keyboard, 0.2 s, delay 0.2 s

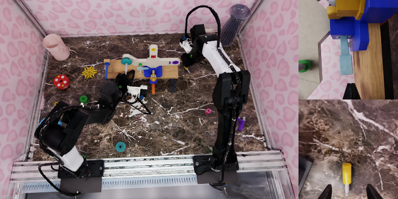R 207 826 515, -11 97 21, 89 0 45, 49. L -79 749 411, 46 16 88, -9 99 -13, 0. Camera 879, 0 94 34, 100 0 0

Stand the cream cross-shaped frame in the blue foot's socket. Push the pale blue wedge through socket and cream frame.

R> x1 L> d3 f1 w4
